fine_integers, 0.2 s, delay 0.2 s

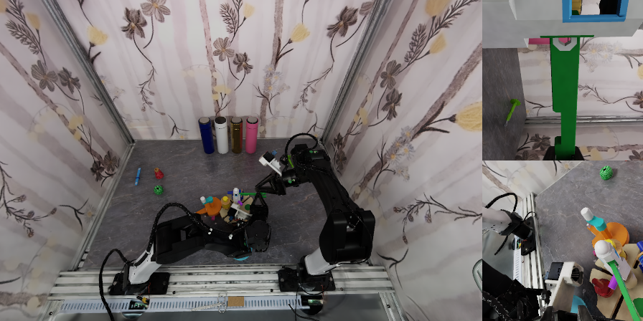R 249 -132 257, -6 90 -42, 82 -19 -54, 17. L 269 -138 161, 100 -6 2, -2 2 100, 11. Camera -141 -59 877, 64 -1 -77, -2 -100 0
24917,-13241,25728,-17977,-9882,-5460,1678,26906,-13763,16114,12059,11597,11640,1112

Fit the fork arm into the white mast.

24931,-13236,25755,-17981,-9860,-5453,1681,27203,-12977,16035,11943,11967,11837,0
